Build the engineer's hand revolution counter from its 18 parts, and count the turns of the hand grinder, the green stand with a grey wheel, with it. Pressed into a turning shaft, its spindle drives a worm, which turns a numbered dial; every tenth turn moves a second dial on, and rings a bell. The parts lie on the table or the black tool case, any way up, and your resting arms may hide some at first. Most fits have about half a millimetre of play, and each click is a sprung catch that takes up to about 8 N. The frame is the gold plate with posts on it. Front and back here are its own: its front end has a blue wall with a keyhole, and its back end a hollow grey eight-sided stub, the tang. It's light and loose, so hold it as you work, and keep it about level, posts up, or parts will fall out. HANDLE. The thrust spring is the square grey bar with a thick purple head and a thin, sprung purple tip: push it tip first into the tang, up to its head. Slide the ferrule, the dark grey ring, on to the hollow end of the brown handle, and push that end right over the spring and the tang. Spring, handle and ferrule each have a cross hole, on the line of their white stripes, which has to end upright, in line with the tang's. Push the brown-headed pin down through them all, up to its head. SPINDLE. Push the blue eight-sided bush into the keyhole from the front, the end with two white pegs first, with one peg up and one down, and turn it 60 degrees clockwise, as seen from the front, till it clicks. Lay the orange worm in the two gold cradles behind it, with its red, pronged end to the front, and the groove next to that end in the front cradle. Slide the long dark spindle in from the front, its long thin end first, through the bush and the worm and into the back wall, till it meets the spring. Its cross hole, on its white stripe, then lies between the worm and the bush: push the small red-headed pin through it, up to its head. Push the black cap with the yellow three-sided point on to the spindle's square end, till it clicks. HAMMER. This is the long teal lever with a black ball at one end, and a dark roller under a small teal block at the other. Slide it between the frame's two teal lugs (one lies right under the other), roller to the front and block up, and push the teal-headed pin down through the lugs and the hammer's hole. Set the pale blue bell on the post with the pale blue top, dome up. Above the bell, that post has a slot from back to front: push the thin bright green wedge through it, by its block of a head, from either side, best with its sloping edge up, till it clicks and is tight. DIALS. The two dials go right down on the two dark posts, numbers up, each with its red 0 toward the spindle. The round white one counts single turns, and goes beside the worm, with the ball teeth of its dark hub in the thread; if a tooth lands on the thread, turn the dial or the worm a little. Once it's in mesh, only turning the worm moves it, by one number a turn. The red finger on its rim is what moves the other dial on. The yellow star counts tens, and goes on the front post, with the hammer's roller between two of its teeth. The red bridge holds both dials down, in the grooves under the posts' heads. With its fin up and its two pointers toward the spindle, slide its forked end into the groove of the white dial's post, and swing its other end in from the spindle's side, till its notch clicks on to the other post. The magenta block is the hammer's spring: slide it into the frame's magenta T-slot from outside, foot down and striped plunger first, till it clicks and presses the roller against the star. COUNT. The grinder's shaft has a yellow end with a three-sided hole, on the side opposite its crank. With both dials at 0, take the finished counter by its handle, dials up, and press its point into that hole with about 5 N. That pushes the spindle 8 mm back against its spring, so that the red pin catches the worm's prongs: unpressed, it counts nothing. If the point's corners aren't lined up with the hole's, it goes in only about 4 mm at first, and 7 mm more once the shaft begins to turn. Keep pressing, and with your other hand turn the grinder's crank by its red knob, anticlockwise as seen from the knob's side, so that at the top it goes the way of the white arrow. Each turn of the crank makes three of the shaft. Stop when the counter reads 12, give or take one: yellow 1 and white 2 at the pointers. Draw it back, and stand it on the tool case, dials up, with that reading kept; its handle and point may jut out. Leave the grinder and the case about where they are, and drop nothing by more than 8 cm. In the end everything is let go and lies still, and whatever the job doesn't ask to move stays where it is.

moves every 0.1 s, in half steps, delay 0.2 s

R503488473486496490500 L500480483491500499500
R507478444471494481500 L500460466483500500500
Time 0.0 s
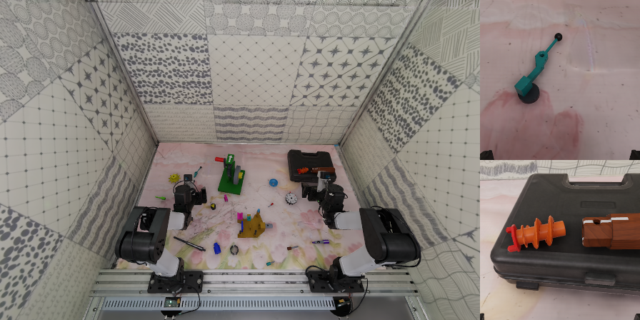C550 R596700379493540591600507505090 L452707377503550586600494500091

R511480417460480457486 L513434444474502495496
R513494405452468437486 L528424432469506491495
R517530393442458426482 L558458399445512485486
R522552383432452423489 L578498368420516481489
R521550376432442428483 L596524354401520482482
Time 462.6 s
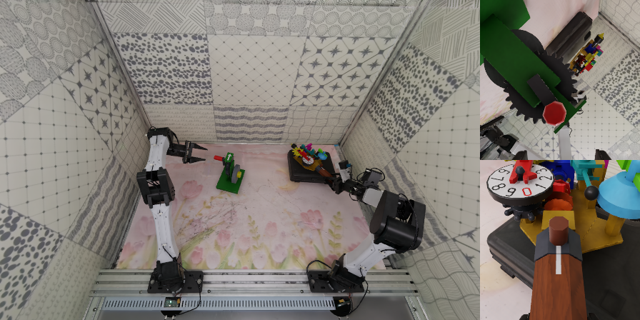C550 R615694386449543575584506554032 L467673401591539513520429567046

R544506513511514489490
R544508513510512492490
R539506513510512492490
R529500515510508492490
R514490514510504492490
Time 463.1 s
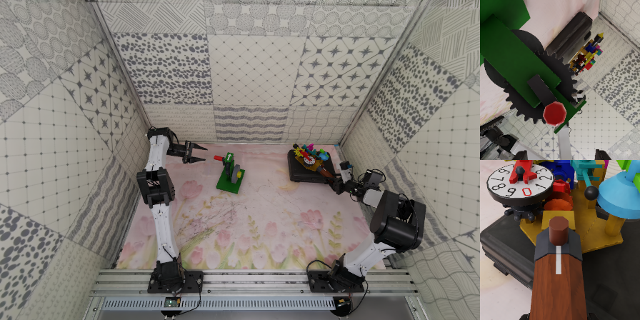C550 R617695386452543576586505551032 L467673401591539513520429567046

R505484513511500494490
R501484508509498496490
R500490504
R497494503
R496496500
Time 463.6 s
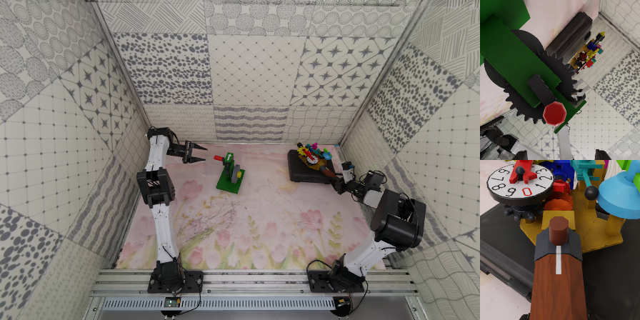C550 R620695387456542580587500549032 L467673401591539513520429567046

R496498500
R496498500
R496498500
R496498500
hold
R497508499498498501490
R499516498
R499516498
R499520498496498500490
R499518498
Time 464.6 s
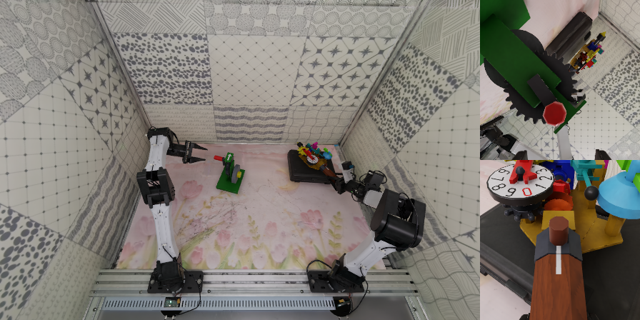C550 R620696388456541580587500549032 L467673401591539513520429567046

R500518500
R500520500
R500518500
R500516500
R500516500
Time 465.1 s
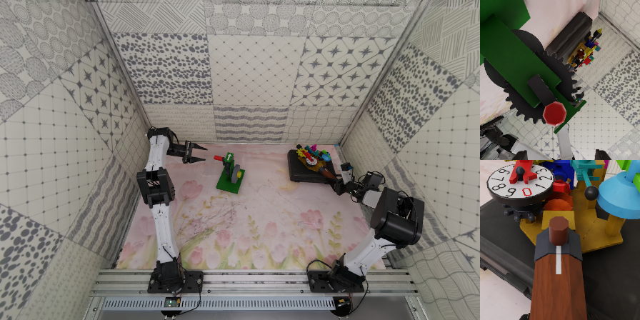C550 R620699387455543579587502549032 L467673401591539513520429567046

R499514498
R499512498
R499510496
R499508496
R499508496
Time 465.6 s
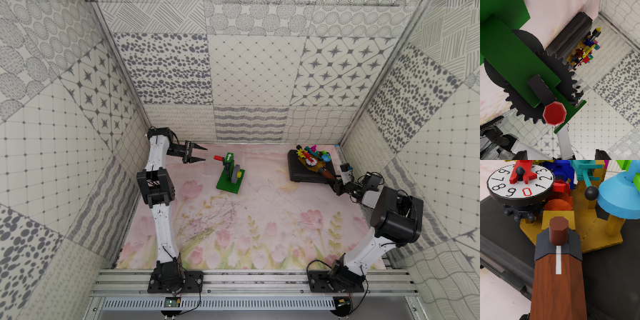C550 R621700388455543579587501549032 L467673401591539513520429567046

R499508496
R499508496
R499506496
R499506496
R499506496
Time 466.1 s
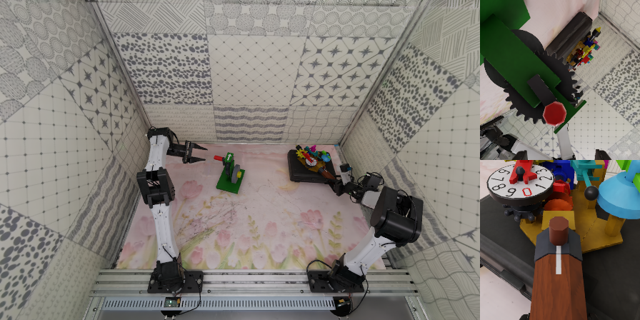C550 R621700388456542579587500549032 L467673401591539513520429567046

R499506496
R499506496
R499506498
R499506498
R499506498
R499504498
R499504498
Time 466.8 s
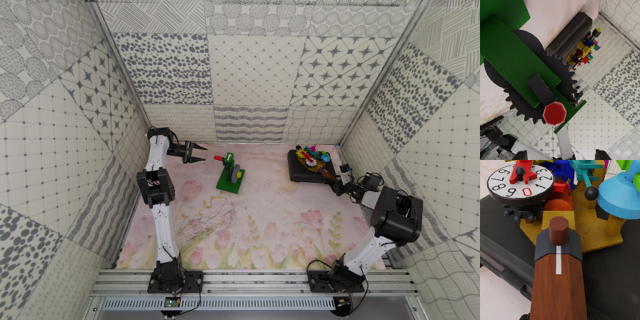C550 R620700388455542579587499550032 L467673401591539513520429567046

R499504498
R499504498
R499504498
R499504498
R499504498
R499504498
R499504498
R499504498
R499504498496500501522
R499504498496500501522
R499504498496500501520
R506508500495504498500
R509510501494506496500
R509508501494506496500
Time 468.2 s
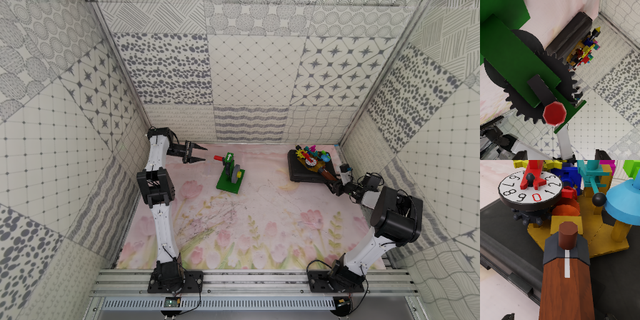C550 R619700387452540578585500552053 L467673401591539513520429567046

R510508503496506495500
R510506503497504497500
R507502502
R512494481
R517486459498498501500
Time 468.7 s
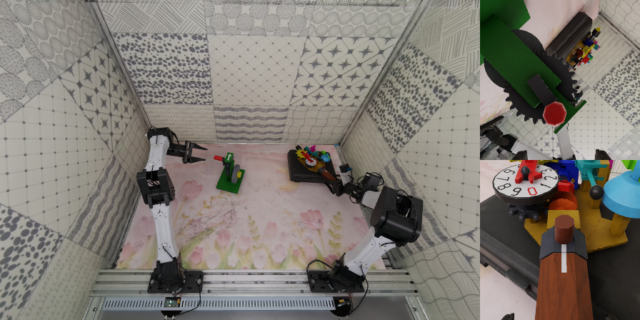C550 R620700387454542578586501551053 L467673401591539513520429567046

R525478443
R524466435501498502500
R498456462496498500500
R473454491487498501500
R452448525482498498500
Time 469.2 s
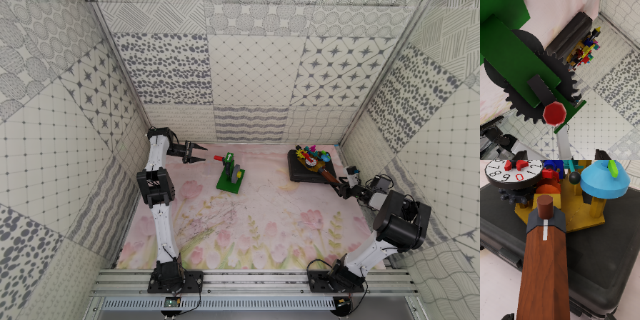C550 R627698382458545579588500547053 L467673401591539513520429567046

R446440548483500494500
R448440550483502494500
R456446542483504494500
R469456531483506496500
R475466524484506498500
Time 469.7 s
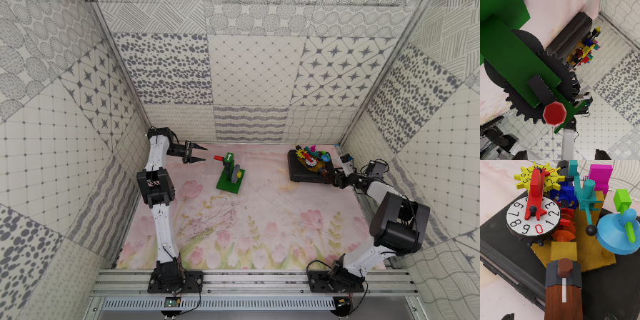C550 R618687389457552574586498551053 L467673401591539513520429567046

R476476522487504499500
R474478523489504500500
R482492515490502502500
R489506506491502504500
R498516501491504505500
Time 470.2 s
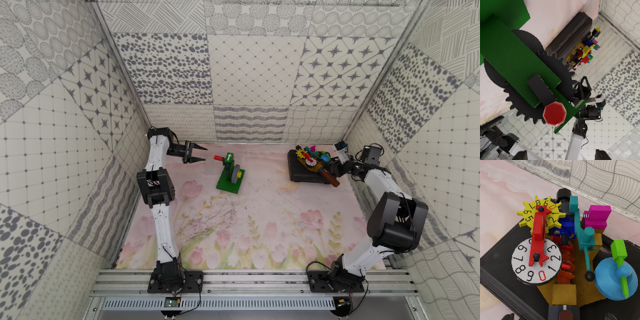C550 R613677396460557572586496551053 L467673401591539513520429567046

R499514498493504505500
R500510500495502504500
R500510500495502504500
R498508501
R498504501
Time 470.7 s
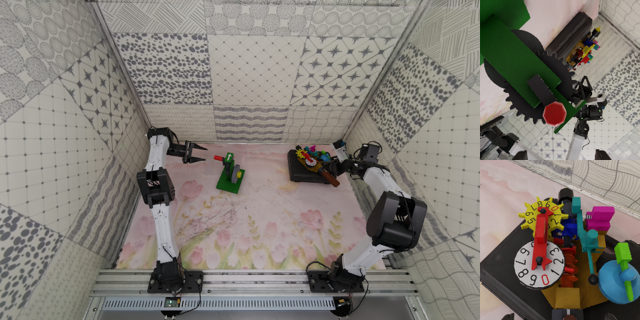C550 R612678396460559570586498551053 L467673401591539513520429567046

hold
hold
hold
hold
hold
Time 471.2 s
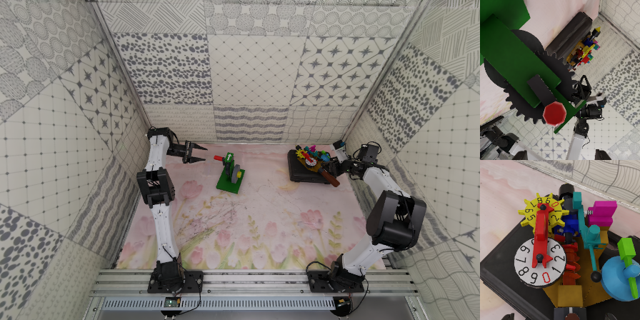C550 R612679396460560570587500550053 L467673401591539513520429567046

hold
hold
hold
hold
hold
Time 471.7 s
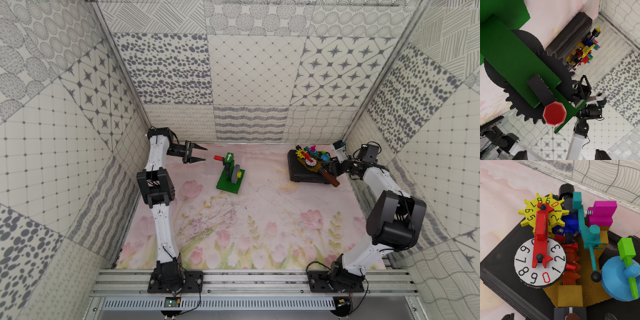C550 R612679396460560570587500550053 L467673401591539513520429567046

hold
hold
hold
hold
hold
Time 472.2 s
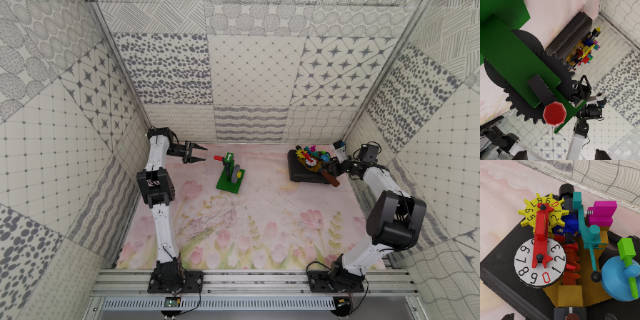C550 R612679396460560570587500550053 L467673401591539513520429567046

done
